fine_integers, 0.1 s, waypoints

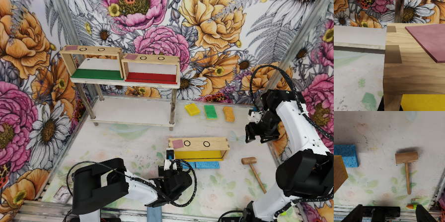R 281 -361 203, 0 0 -100, -1 -100 0, 65. L 260 9 111, 99 1 -17, 2 -100 4, 7. Camera -113 50 790, 69 -3 -72, -1 -100 4
28091,-36059,20337,31382,-80,-64,6465,26008,913,11106,23846,552,20185,699

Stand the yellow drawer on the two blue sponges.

27942,-24253,18763,31359,-164,-241,6364,25648,1462,4346,25090,-1219,20206,0
